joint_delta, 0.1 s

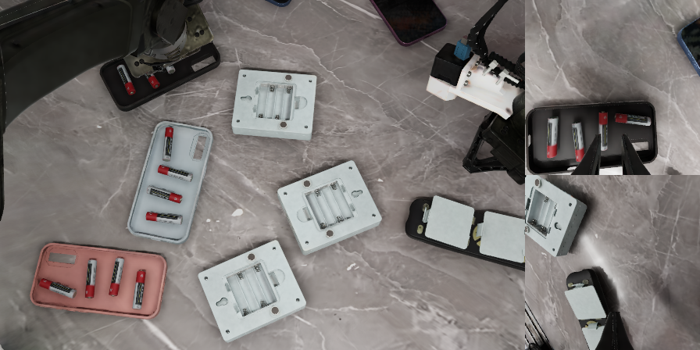R joints 8 98 63 -58 -24 -43, 271 -201 70, -11 39 -91, 75 -57 -33, 0. L joints -24 118 83 -33 -18 -49, 445 160 49, 44 14 -89, 44 -89 8, 22. Camera 11 13 723, 35 3 -94, 1 -100 -3

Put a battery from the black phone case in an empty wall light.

R522576563531401598500 L501521522445511482499
